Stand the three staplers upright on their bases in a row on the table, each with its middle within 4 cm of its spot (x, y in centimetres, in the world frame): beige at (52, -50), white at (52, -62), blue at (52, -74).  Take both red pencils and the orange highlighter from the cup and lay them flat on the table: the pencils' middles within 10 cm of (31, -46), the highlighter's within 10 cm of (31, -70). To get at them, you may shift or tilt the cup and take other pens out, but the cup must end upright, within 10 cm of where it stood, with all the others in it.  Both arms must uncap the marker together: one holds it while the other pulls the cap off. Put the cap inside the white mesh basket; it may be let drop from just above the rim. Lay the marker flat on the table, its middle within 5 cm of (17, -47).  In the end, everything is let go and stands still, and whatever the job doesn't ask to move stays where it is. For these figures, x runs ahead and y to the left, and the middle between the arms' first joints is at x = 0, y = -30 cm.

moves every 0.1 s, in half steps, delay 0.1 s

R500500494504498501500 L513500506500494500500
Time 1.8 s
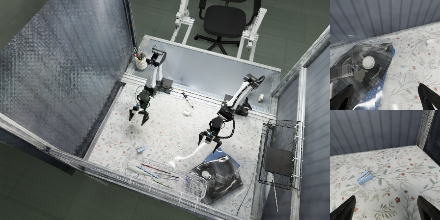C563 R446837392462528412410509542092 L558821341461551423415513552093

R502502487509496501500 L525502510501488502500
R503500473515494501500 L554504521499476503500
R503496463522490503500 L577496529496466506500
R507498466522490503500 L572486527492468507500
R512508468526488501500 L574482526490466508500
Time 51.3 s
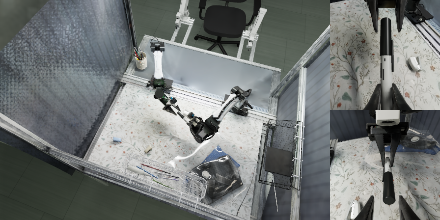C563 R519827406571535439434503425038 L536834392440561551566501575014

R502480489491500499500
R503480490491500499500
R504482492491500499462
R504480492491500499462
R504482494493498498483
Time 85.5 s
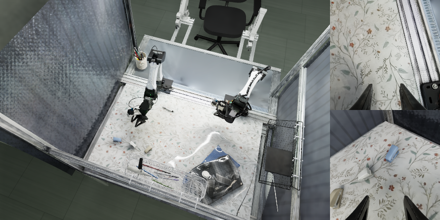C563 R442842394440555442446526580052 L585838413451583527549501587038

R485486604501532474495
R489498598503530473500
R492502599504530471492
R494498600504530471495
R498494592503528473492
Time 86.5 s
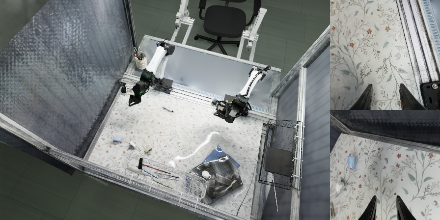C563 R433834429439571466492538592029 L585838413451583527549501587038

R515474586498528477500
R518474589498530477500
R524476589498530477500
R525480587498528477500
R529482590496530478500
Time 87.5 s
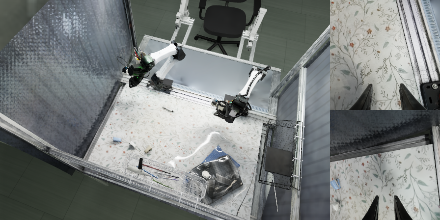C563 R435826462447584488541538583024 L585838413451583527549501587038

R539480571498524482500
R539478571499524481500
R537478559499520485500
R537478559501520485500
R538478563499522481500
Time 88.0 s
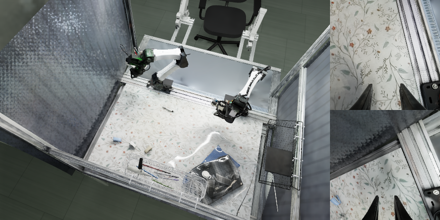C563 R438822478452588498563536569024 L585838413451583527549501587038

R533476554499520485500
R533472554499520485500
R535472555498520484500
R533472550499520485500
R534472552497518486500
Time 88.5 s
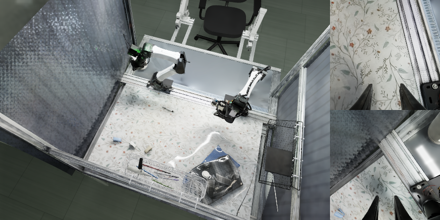C563 R442817493461592508580530552024 L585838413451583527549501587038

R536472553497518486500
R534472552498520488500
R534474553497520486500
R537476555495522487500
R536478553493522488500
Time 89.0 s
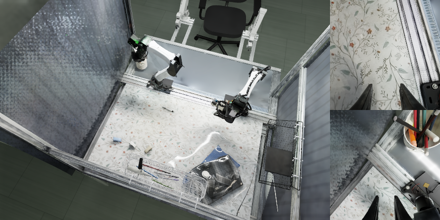C563 R445813507470594514591524535024 L585838413451583527549501587038

R536488553493522488500
R537498555491524486500
R535498543491522488500
R528510535490520489500
R522520526490520491500
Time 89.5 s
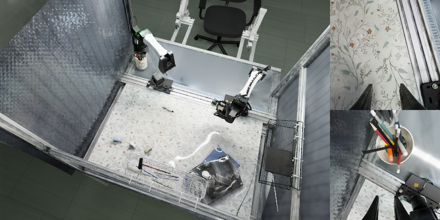C563 R450813522481597513598517513024 L585838413451583527549501587038

R522526524490520491500
R517522517491518493500
R512524509493514494500
R509524501493512494500
R510524498493512494500
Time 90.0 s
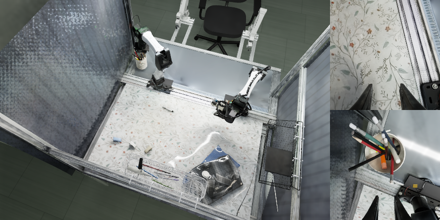C563 R452818527486599509599514502024 L585838413451583527549501587038

R510520498493512494500
R513518500495512493500
R512518498495510493500
R512518498495510493500
R514516497495510493500
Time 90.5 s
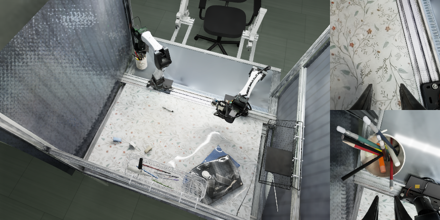C563 R452822528488599507599512497024 L585838413451583527549501587038

R513510495498508494500
R512504493498506494500
R514502493498504494500
R514502491498502494500
R514502491498502494500
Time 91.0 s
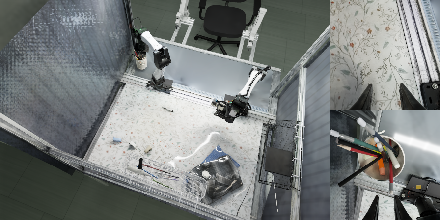C563 R452823529488599506599512494024 L585838413451583527549501587038

R512502491
R511500490
R507498491
R506498493
R502498495
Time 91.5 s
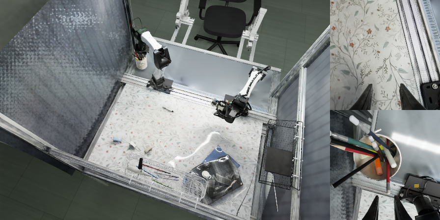C563 R453824528491599505599510493024 L585838413451583527549501587038

hold
hold
hold
hold
hold
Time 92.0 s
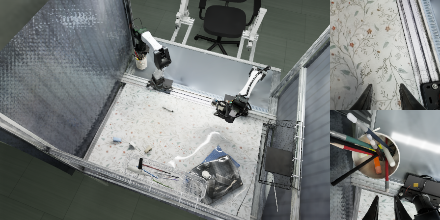C563 R454824528491599505599509493024 L585838413451583527549501587038

R498506501
R498512501
R497524503
R494530507
R493524509505500502500
R491520512508500504500
R490516514508500505500
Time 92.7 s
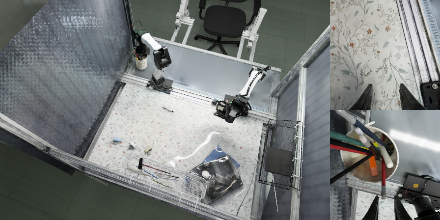C563 R455829526493600503599507492024 L585838413451583527549501587038

R490518514508500504500
R490516514506500504500
R490512512506498504500
R491512512505500502500
R491512512
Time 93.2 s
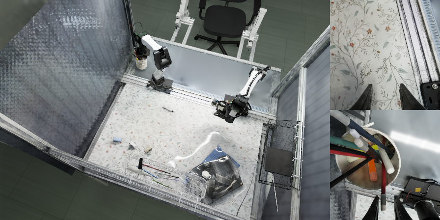C563 R454832527492600504599508492024 L585838413451583527549501587038

R491512512
R493508511
R493504509
R493502509
R495500508
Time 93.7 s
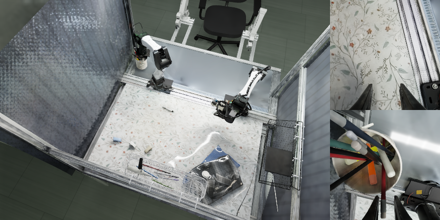C563 R454834527492600505599509492024 L585838413451583527549501587038

R494500507503498503495
R494500507503498501495
R496500506503498501494
R497500503503500501494
R497500503501500502494
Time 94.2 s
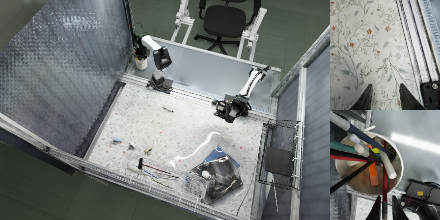C563 R454834528491599506599509492017 L585838413451583527549501587038

R498502501500500500494
R500500500500500500495
R500500500500500500495
R500500500500500500495
R499502498500500500495
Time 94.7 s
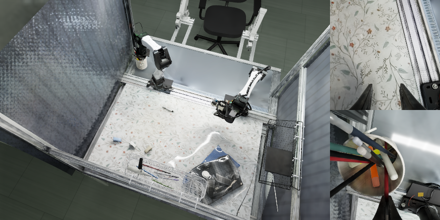C563 R453834529491599507599510492005 L585838413451583527549501587038

R501502497500500500495
R501500497
hold
R501500497497500499507
hold
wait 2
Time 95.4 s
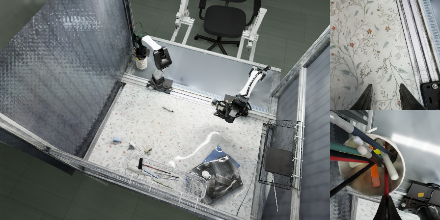C563 R453834529490599507599510492005 L585838413451583527549501587038

R499490492
R497478486496504499500
R495456474496508501500
R491436465494514502500
R490420457495516508500
R493412451494518513500
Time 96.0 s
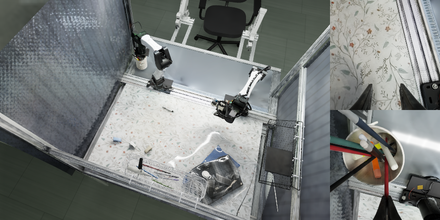C563 R453829525492600505599509489005 L585838413451583527548501587038

R494404455499518520500
R494400460501516525500
R495406468512508527500
R494412477523500528500
R501436455525486521500
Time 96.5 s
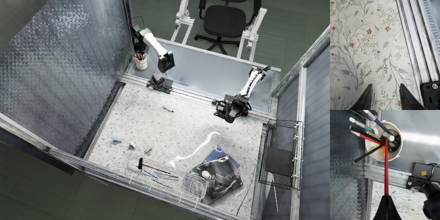C563 R452811519480597512596522482005 L585838413451583527548501587038

R506456436524478514500
R509472433520476508500
R515492431518474504500
R517506430518470502500
R514508452513478502500
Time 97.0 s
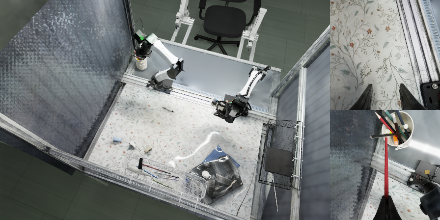C563 R453803505466592521594533505005 L585838413451583527549501587038

R506512457511478502500
R498518460510474505500
R488530443509462507500
R486530443508462510500
R480530446507464512500
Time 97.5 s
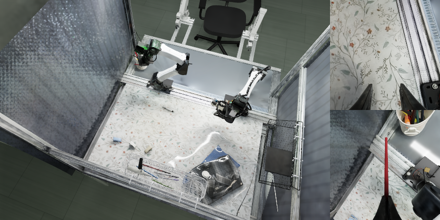C563 R455809491461591515588532534005 L585838413451583527549501587038

R476530447507464514500
R481530447506466517500
R483528447505466519500
R486526445503466520500
R488526445501466521500
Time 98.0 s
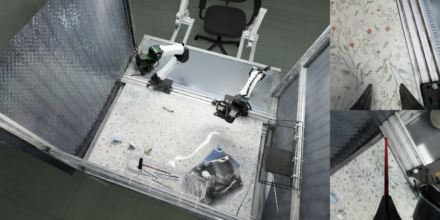C563 R455818477456590503569531566005 L585838413451583527549501587038

R492524437502466523500
R492522433502466523500
R496520425499470522500
R498518424501474519500
R496512436500484517500
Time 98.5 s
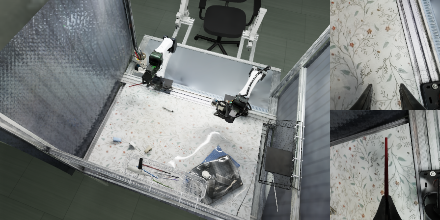C563 R458825464452587490540532586005 L585838413451583527549501587038

R501512432499484515500
R507512427499482515500
R514516422500478517500
R522518420500478517500
R526518420499478520500
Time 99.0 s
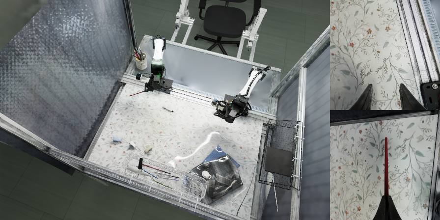C563 R462830450450585485520529594005 L585838413451583527549501587038

R530516419498478518500
R535516421497476520500
R538516422496476523500
R537514431494476524500
R539512432493476526500
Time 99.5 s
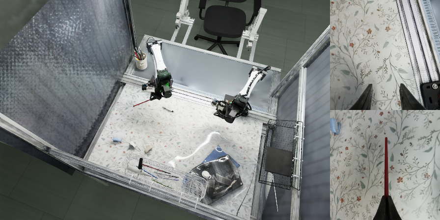C563 R471835437446582479499524597005 L585838413451583527549501587038

R544508433491474527500
R538504441492478524500
R542500440491476527500
R549494435487474528500
R548492438488476526500
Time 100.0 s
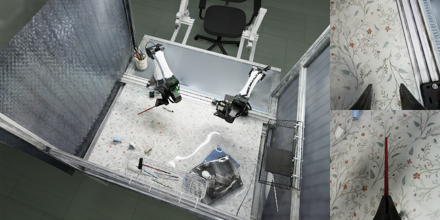C563 R482841426441574468475521595005 L585838413451583527549501587038

R553492436486478524500
R558494436488478526500
R564498436489476528500
R565508438491478527500
R563514441492480524500
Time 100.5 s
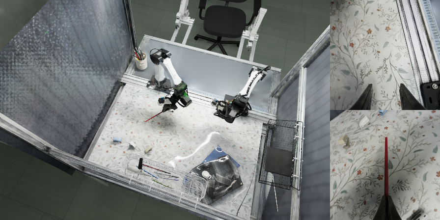C563 R493844417438566458458517589005 L585838413450583527549501587038

R566520442494480524500
R551512454494484519500
R549520459496484518500
R548528463496484518500
R552536462499484520500
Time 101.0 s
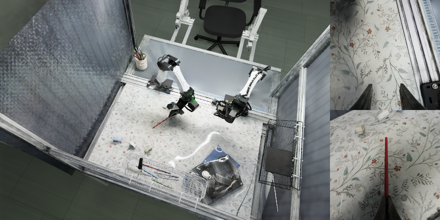C563 R506851409436559450445511583005 L585838413450583527549501587038

R547534466499486520500
R538526471497490516500
R530520476497490514500
R523518481498492511500
R517516483498492511500
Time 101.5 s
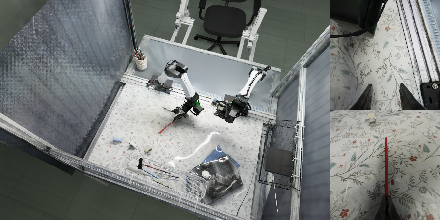C563 R514859405436556447439505579005 L585838413451583527548501587038

R517512483498494511500
R516510486498494511500
R514508486498494511500
R510508488498494511500
R510508488498494511500
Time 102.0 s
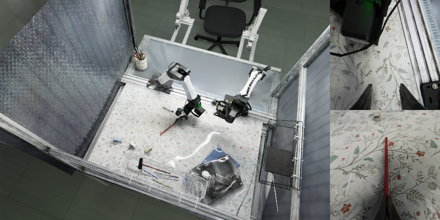C563 R517863404436555446437503578005 L585838413451583527548501587038

R510506488497494510500
R509502488497496510500
R507500491498496507500
R505500492498496507500
R502500495498496507500
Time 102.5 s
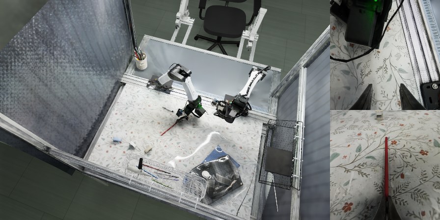C563 R518864403436553445436502577005 L585838413450583527548501587038

R502500495498498507500
R502498495498498507500
R501498496
hold
R496498501
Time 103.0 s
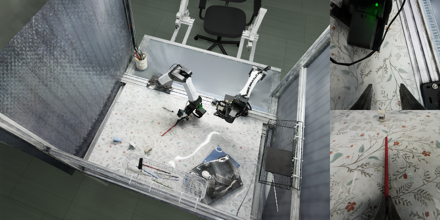C563 R519864402435551444435502576005 L585838413450583527548501587038

R496498501
R496500501
hold
hold
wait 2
R500500500500500500523
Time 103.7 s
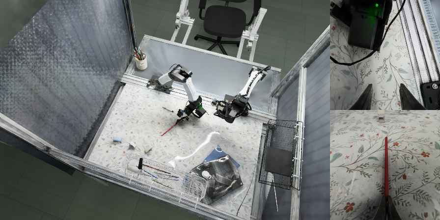C563 R518864402435551444435501576005 L585838413450583527548501587038

R500500500500500500523
R500500500500500500514
hold
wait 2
R486482509501504496500
R473464519499506492500
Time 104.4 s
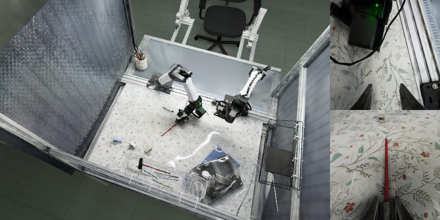C563 R518864402435551444435500576027 L585838413450583527548501587038

R445434537496512484496
R426406553493518475500
R420410555493522470500
R423432556496524472500
R428460558501524474500
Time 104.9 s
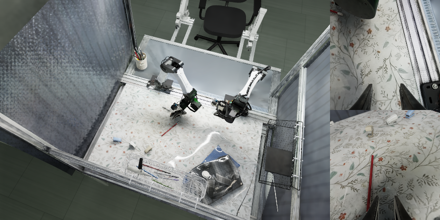C563 R508850409435553445440509579024 L585838413450583527548501587038

R448482549505518479500
R446486550505520479500
R441486554504522475500
R429484562503526473500
R446488552502522476500
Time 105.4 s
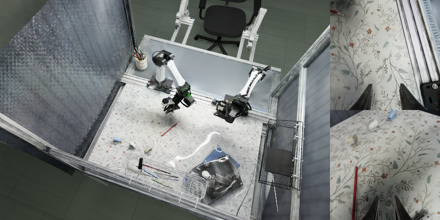C563 R495843417435559453451514586024 L585838413450583527548501587038

R451492552504524475500
R446500556507528474500
R441502560507532474500
R437498566507536472500
R440500569506540470500
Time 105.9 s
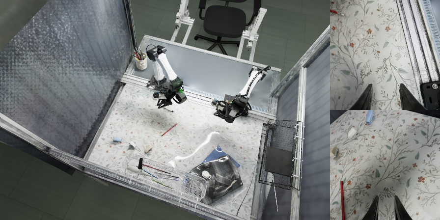C563 R483839426435567464468519593024 L585838413450583527548501587038

R457504556506532475500
R461502557505534473500
R461502557507538472500
R453496564504546469500
R458488565501548468500
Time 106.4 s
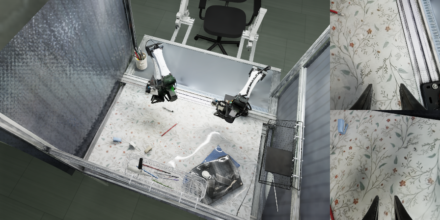C563 R471838435437575481494519598024 L585838413450583527548501587038

R466482564497548469500
R470478562493548470500
R476480562492546473500
R483484557494540477500
R492486548492534479500
